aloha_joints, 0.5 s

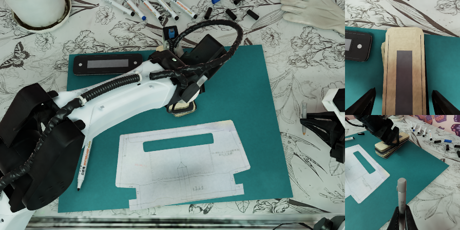R joints -41 84 37 -46 -62 -93, 248 -319 108, 56 68 -47, 77 -63 1, 8. L joints -52 135 106 -40 -29 -51, 398 -53 44, 57 7 -82, 11 -99 -1, 78. Camera 23 -24 712, 39 -3 -92, -7 -100 0
[-0.900, 2.353, 1.849, -0.701, -0.511, -0.895, 0.84, -0.717, 1.460, 0.653, -0.805, -1.088, -1.624, 0.08]

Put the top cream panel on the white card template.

[-0.900, 2.353, 1.850, -0.701, -0.511, -0.895, 0.52, -0.717, 1.460, 0.653, -0.805, -1.088, -1.624, 0.00]
